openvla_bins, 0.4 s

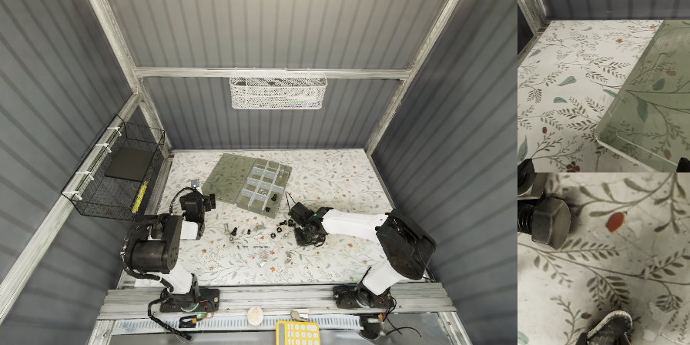R 190 284 883, -2 53 85, 99 -11 9, 18. L -268 101 947, -20 -42 88, 98 -8 19, 94. Camera 877, 0 -64 -77

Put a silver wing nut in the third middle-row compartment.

117 90 125 139 137 143 0 128 128 128 128 128 128 255
